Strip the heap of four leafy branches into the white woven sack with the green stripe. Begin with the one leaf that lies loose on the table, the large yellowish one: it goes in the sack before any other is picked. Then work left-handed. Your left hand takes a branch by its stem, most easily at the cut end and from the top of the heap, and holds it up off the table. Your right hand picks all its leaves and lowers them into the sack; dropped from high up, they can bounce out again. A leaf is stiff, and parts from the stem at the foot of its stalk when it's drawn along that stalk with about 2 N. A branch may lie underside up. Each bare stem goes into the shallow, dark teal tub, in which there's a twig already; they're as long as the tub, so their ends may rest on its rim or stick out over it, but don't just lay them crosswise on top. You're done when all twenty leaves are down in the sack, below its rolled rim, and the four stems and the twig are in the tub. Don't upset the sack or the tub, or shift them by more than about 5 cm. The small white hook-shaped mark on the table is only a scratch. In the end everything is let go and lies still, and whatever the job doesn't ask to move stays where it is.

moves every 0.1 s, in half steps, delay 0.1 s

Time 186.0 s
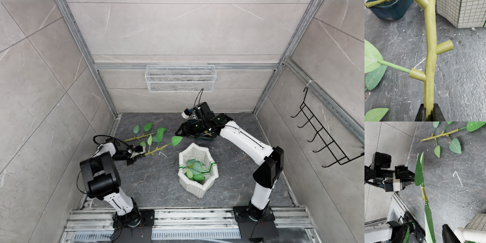C550 R494663364424564509563570534037 L444705358575559530520523405009

R477542470489488491500
R479532472493492495500
R480524474495492494500
R488518479496494496462
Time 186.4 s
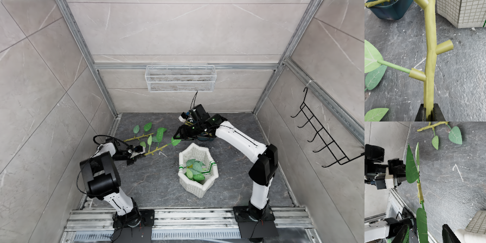C550 R491667362425566503563570533037 L444705358575559530520523405009

R495518484496496496462
R497514486496498496484
R499516486495498494491
R499516486496498496491
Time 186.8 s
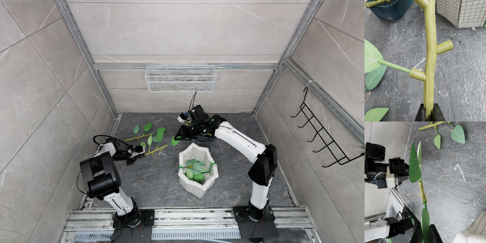C550 R491668362425566503563570533009 L444705358575559530520523405009

R499516486495498494491
R509498487499498492491
R517480488501500490491
R525466490501502488491
R533460491503502486491
R538462493501502486491 L494508499499500506492
